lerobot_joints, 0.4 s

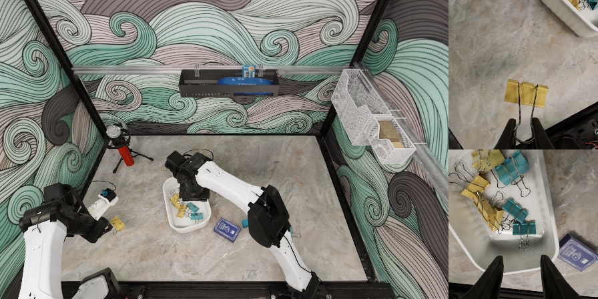R joints 51 125 118 -73 5 51, 299 50 131, 17 8 -98, 2 -100 -8, 37. L joints 25 55 52 -74 18 51, 175 327 162, 33 -19 -93, -48 -88 1, 18. Camera -134 -60 893, 66 0 -75, 0 -100 0
{"right_j1.pos": 51.3, "right_j2.pos": 125.4, "right_j3.pos": 117.9, "right_j4.pos": -72.5, "right_j5.pos": 4.7, "right_j6.pos": 50.6, "right_grip.pos": 40, "left_j1.pos": 24.7, "left_j2.pos": 55.0, "left_j3.pos": 52.3, "left_j4.pos": -74.2, "left_j5.pos": 17.9, "left_j6.pos": 50.8, "left_grip.pos": 20}

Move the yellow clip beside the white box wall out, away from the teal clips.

{"right_j1.pos": 51.5, "right_j2.pos": 127.0, "right_j3.pos": 116.2, "right_j4.pos": -71.8, "right_j5.pos": 5.3, "right_j6.pos": 50.6, "right_grip.pos": 40, "left_j1.pos": 28.4, "left_j2.pos": 53.6, "left_j3.pos": 51.9, "left_j4.pos": -76.0, "left_j5.pos": 20.1, "left_j6.pos": 55.3, "left_grip.pos": 0}
